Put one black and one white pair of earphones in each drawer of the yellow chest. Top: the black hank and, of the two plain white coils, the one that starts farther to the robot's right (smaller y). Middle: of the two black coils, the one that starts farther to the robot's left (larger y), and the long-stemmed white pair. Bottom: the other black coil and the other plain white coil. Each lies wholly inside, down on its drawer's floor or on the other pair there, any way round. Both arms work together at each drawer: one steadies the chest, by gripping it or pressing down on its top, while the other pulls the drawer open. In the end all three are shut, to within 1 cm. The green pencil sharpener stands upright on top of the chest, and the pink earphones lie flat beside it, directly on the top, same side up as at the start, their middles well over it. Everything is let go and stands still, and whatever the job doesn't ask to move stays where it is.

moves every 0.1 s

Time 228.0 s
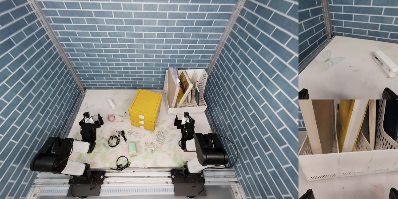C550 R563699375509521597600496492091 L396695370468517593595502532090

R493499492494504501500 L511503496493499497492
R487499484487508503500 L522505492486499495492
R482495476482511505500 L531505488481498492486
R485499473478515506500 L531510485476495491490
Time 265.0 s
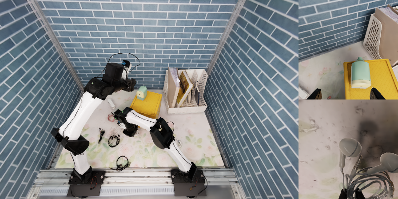C550 R473715342509599493553501585012 L471623385531552579593500463059

R531497480500493499490
R531497480501492500490
R531501480502491500490
R534504478502490499490
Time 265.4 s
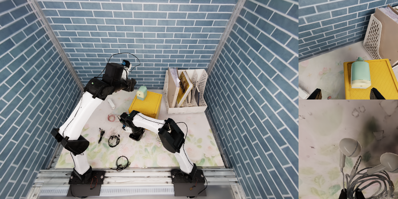C550 R483712335510599493548501588012 L471623385531552579593500463059

R535505478502490500490
R534504478502490500490
R533504477501490500490
R533506476501490500490
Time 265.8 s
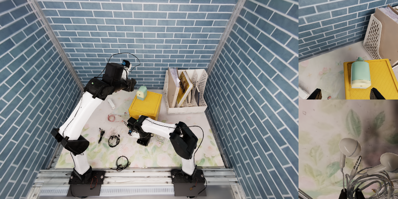C550 R497711326510599495539501592012 L471623385531552579593500463059

R533508474501490500490
R534509473501490499490
R533510472500490499490
R533511472500490499490
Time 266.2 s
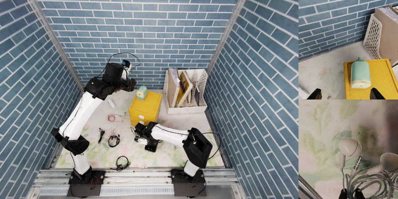C550 R508711317509600497532500595012 L471623385531552579593500463059

R533512471500491499490
R533514470499490498490
R533515469499490498490
R527515475499491497490
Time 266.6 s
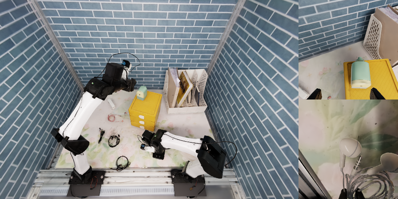C550 R519713308508600497523501597012 L471623385531552579593500463059

R519519482499492497490
R512523489499494497490
R508527493499495497490
R505527496499497498490
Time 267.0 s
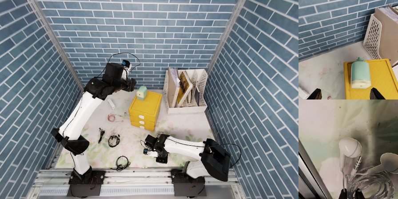C550 R522718305509600497519501598012 L471623385531552579593500463059

R503525498499497498490 L502510494
R503523498499498497490 L503520488
R504518497499498497490 L506526482501500498500
R504514497499499497490 L509519481505499496500
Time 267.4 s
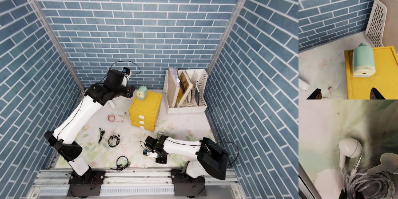C550 R521722305507600498518500598011 L469635380529558576593502463059

R506511496499499496517 L513514480507499494500
R507510495498499496517 L514512480509498493500
R508500495498499495514 L513512481509497493500
R508489494498499495500 L512513480509497493500
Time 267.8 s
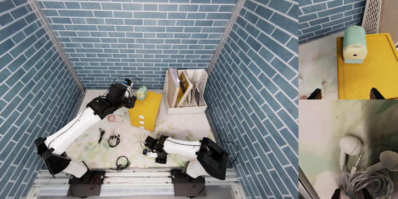C550 R521722305507600498517500598027 L471645371531556577592501462059

R508474498498504498500 L512513480510496493500
R505462503500509502500 L512513480510496493500
R504457511501514505500 L511510482510495493500
R507459515500516504500 L510507486509495493500
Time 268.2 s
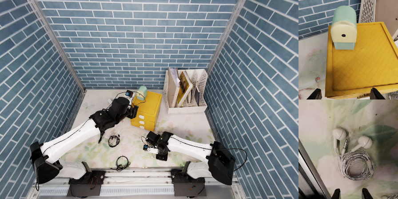C550 R521710309502600502525498597027 L474654363532551580593502462059

R509465515498516503500 L509505489508495494500
R507466515498515504494 L508506489507495494500
R505466516499514505494 L508508487507496495500
R502464518499514506500 L507510486506496495500
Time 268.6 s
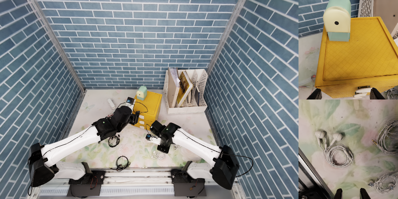C550 R522700316497600504538498592022 L476659358531548582593501464059

R502476510499510504500 L506503491506496496500
R501477511499510505500 L506503492505496496500
R501476514499511505500 L506505491505496495500
R498468522501514507500 L506512486505496496500
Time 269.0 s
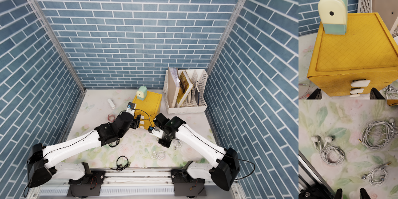C550 R523689323491599508549498587022 L478664354531545584594501465059

R497476517500510506500 L505508490504497497500
R497481516499510505500 L506506491505496496500
R497482519499512505500 L506506491505496496500
R495475526501514506500 L507513487505496496500
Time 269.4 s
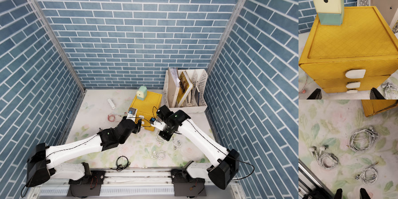C550 R522681330486598513559497581022 L479669350530542585594502466059

R493473531503515508494 L507514488504496497500
R493474532503516508494 L507512492505495496500
R494478531502515508500 L507510494505495496500
R493480534503516508500 L506508497503496497500
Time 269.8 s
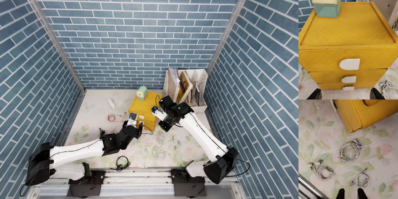C550 R521671341481596522570497571017 L481673346530539587595501468059

R492481536503516508500 L504506499502497498500
R491482536504515508500 L503502501502497499500
R490484540505516508500 L503503500
R489485544506516508500 L503504500
